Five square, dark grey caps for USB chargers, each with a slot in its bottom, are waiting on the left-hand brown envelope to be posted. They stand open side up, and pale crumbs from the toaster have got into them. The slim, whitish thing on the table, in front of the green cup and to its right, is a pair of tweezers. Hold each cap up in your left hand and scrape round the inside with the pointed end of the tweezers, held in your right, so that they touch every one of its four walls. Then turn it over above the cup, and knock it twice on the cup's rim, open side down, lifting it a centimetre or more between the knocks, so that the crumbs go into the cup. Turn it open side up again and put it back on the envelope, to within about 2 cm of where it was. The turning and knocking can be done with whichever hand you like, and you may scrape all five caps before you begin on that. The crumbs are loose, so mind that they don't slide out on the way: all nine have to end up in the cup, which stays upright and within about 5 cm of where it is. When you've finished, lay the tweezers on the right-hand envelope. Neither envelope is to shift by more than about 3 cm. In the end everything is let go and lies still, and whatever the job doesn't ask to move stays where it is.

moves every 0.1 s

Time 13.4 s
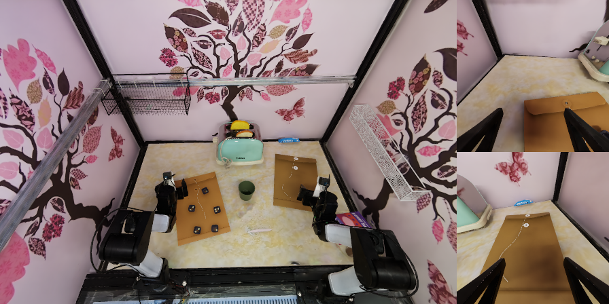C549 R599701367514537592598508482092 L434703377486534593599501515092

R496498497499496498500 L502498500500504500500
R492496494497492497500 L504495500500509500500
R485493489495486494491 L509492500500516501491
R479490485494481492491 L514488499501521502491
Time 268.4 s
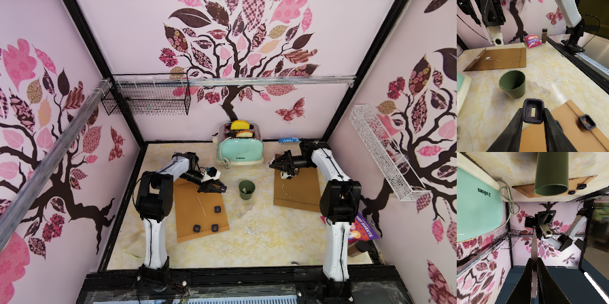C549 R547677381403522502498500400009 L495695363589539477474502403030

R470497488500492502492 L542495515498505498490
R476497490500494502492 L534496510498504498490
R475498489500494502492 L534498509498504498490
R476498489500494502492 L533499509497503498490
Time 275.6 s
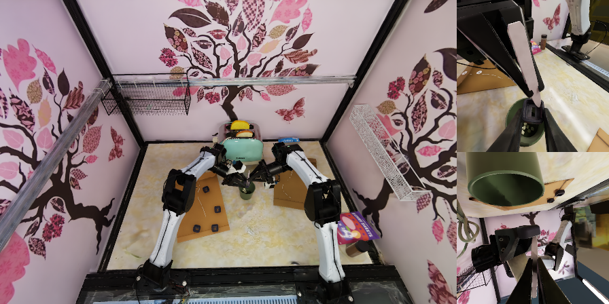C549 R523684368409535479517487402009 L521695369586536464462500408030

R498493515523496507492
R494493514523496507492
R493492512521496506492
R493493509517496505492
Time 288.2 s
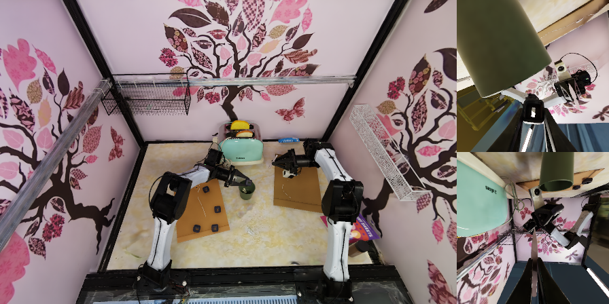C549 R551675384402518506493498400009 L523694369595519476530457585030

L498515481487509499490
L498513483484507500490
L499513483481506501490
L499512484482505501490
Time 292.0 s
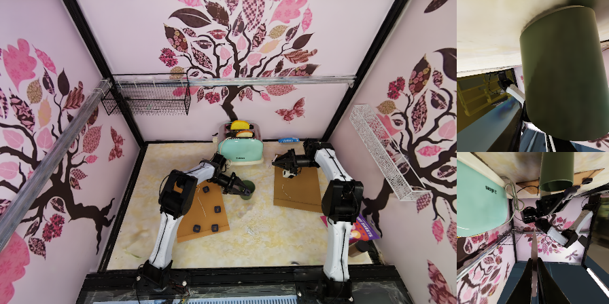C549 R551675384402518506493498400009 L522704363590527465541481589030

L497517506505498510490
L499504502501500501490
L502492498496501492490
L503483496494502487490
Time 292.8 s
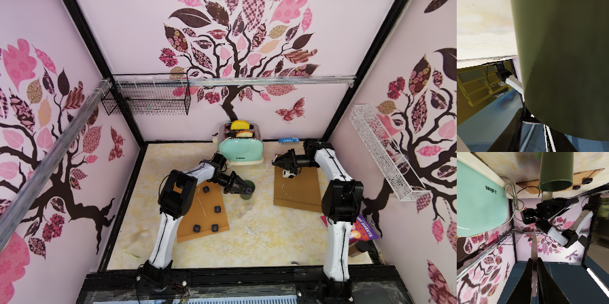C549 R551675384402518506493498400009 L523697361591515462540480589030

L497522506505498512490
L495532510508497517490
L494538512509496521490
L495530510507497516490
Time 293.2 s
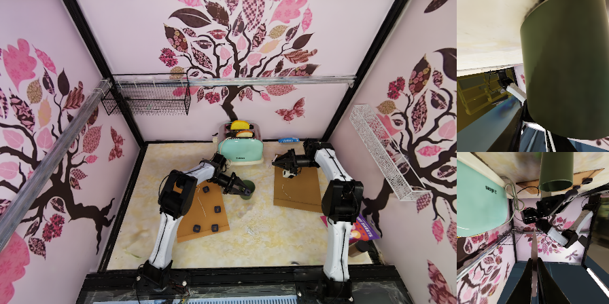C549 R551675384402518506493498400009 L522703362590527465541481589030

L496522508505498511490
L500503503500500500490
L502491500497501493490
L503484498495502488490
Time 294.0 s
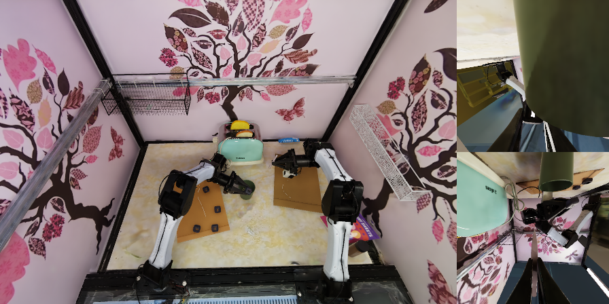C549 R551675384402518506493498400009 L523698361591516462540480589030

L500500502499500497490
hold
hold
hold
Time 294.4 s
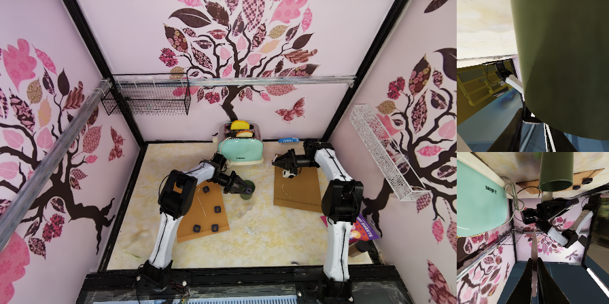C549 R551675384402518506493498400009 L523697361591514462540480589030

L500502502
L500503502
L500503502
L500503502
L500503501
L500503501
L494496492507501497490
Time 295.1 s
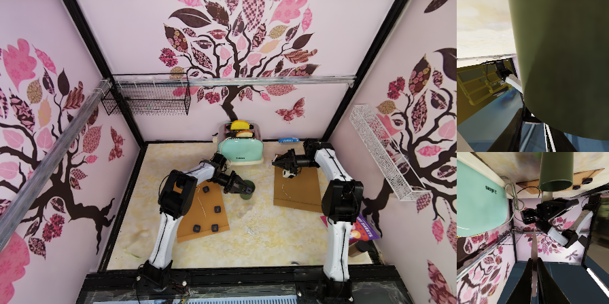C549 R551675384402518506493498400009 L523697361592513462540479589030

L487489484514502494490
L480482473520503492490
L475471466523503491490
L480470475541505483490
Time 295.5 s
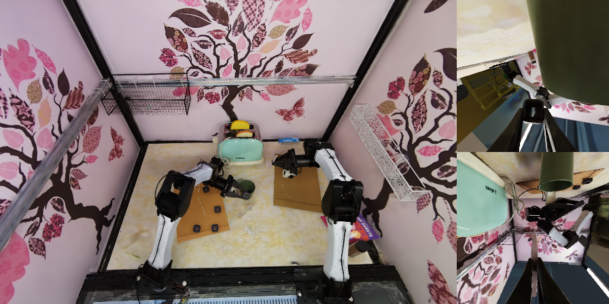C549 R551675384402518506493498400009 L520696355591513461541466585030

L487476485557507476490
L493487492568509472490
L495494494572510470490
L495495495575510469490
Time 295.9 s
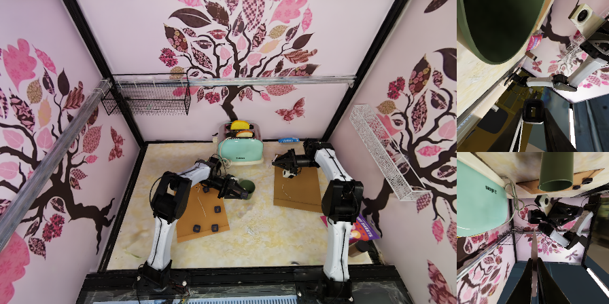C549 R551675384402518506493498400009 L517691352591513461529413540030

L496495496577510468490
L497495498578510468490
L497495498579510467490
L496495498580510467490
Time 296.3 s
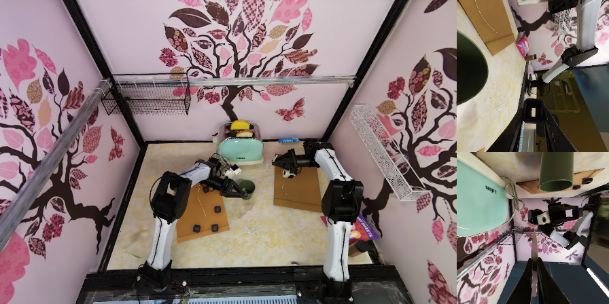C549 R551675384402518506493498400009 L517691352591513461500405470030

L496495497580511467490
L496495497581511467490
L497494498580511467490
L483489500562505477490
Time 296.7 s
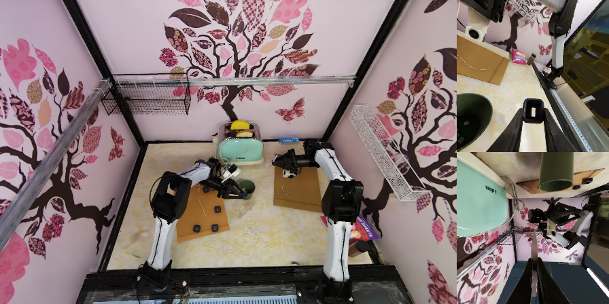C549 R551675384402518506493498400009 L517691351591513460470453417030

L470483501542499488490
L464481500525496496490
L459482498518494501490
L458489495514494504490
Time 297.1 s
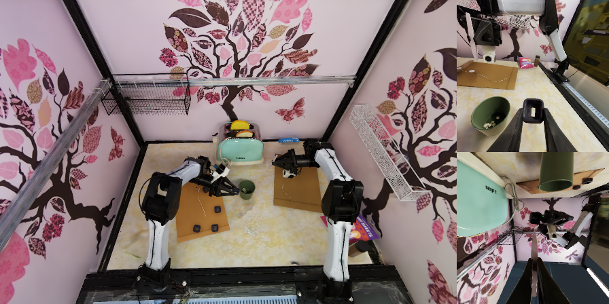C549 R551675384402518506493498400009 L506686354594514470473480406030

L456496492510494506490
L454502493509494507490
L454506492508494508490
L456508490508495508490
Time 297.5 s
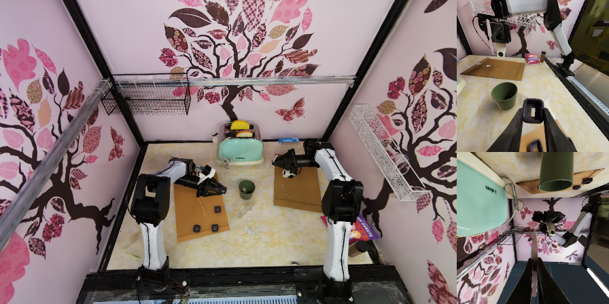C549 R551675384402518506493498400009 L492687356596520480483487402030

L457511489507495508490
L457513490507495508490
L459514489506495508490
L460517489503495508490
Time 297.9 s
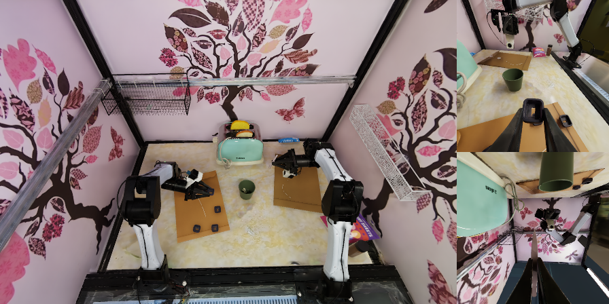C549 R551675384402518506493498400009 L479692356596525491493491401030

L461519489500494508490
L463519490498494508490
L464523490499493508490
L465528491501493508490
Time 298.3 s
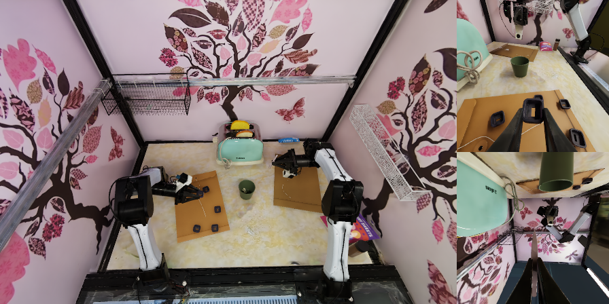C549 R551675384402518506493498400009 L467698356596529501504490401030

L467530491502493507490
L470534494509493509490
L474536495513494509490
L481531495513496509490
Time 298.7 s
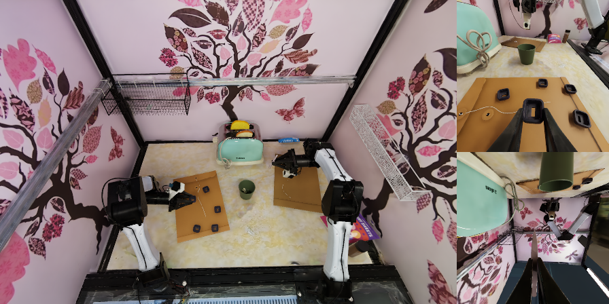C549 R551675384402518506493498400009 L458708354594532513515496401030

L487523499515498509490
L492518500517499510490
L496519496510500507490
L497518495503501505490
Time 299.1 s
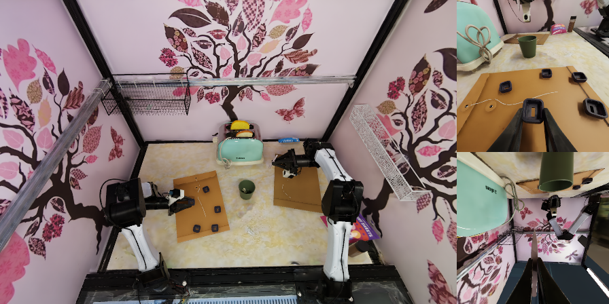C549 R551675384402518506493498400009 L456714354592535518516509402030

L497517496498500503490
L498519493494500502490
L498516492494500502490
L498515491493500501490
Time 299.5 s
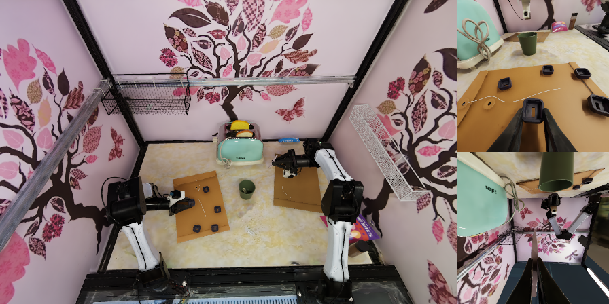C549 R551675384402518506493498400009 L456717355592535518516509402030

L499514490493500501490
L499515489492501501490
L500514489492501501490
L500514489492501501490
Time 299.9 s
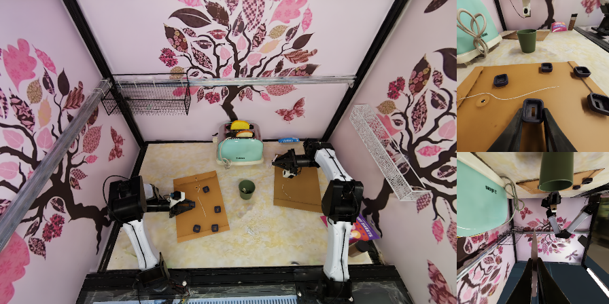C549 R551675384402518506493498400009 L456720354592534517516504401030

L499511490493501501490
L499508491495501501490
L499506492496501502490
L499504493496501502490
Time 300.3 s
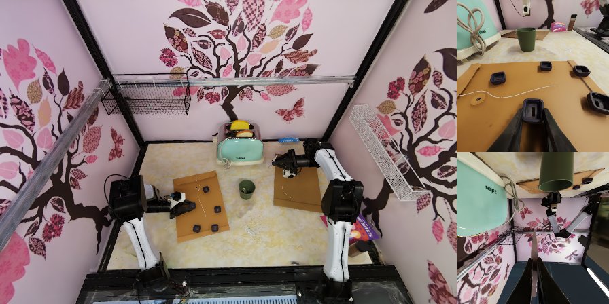C549 R551675384402518506493498400009 L456722353593534516516502401030

L499504493496501502490
L499504493496501502490
L499503493496500502490
L499502494497500501490
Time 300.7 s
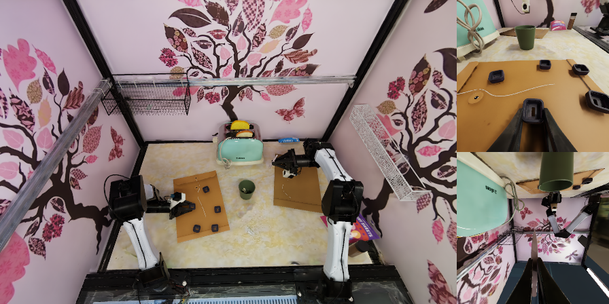C549 R551675384402518506493498400009 L456722352592536515516501401030

L500502495
L501500496
L501500497
hold
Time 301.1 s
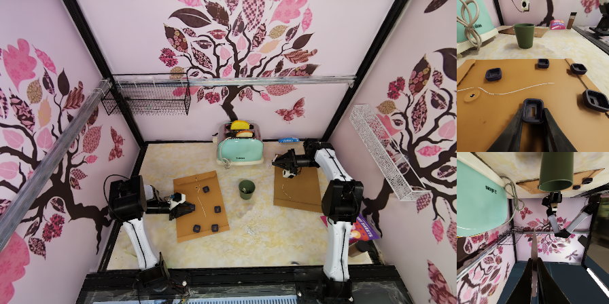C549 R551675384402518506493498400009 L456723351592536515516499401030

hold
hold
hold
L500499501500500500523
L500499501501500500523
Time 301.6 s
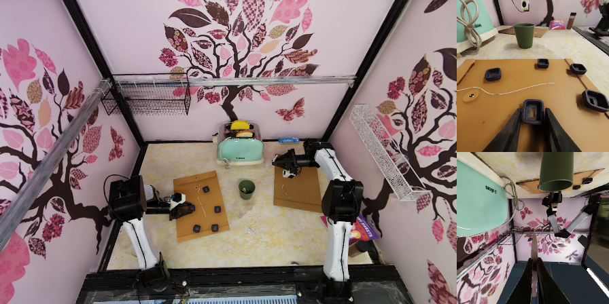C549 R551675384402518506493498400009 L456723351592536515516499401043

L500499501501500500516
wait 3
L499494503503500501500
L499490504505500501500
L498481507509500503500
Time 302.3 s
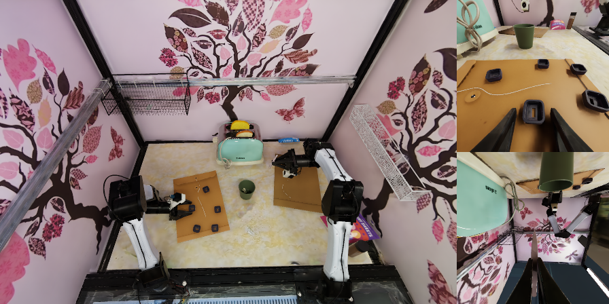C549 R551675384402518506493498400009 L456722351592536515516501401051

L497473510512500504500
L501472500511501503500
L505474490508501502500
L511483473504502501500
